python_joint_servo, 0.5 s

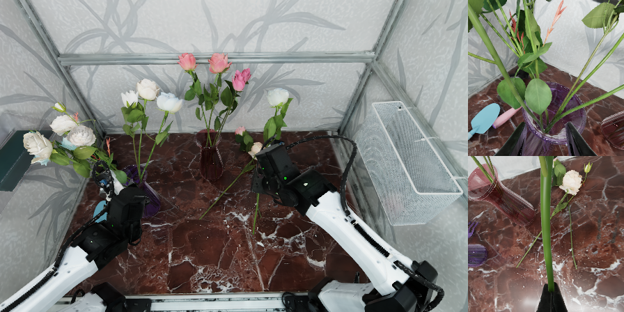R joints 35 73 76 -51 11 39, 301 -136 255, 63 21 -75, -3 -95 -30, 1. L joints -33 52 39 -17 -53 -37, 293 270 241, 88 37 -30, 44 -87 22, 41. Camera -114 -51 882, 63 -1 -78, -2 -100 0
right.servo_j([0.609, 1.280, 1.321, -0.898, 0.192, 0.677])
right.gripper.move(0.001)
left.servo_j([-0.576, 0.903, 0.686, -0.297, -0.927, -0.652])
left.gripper.move(0.041)

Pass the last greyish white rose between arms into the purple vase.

right.servo_j([0.749, 1.136, 1.185, -0.536, 0.245, 0.509])
right.gripper.move(0.000)
left.servo_j([-0.577, 0.715, 0.636, -0.179, -0.581, -0.352])
left.gripper.move(0.042)
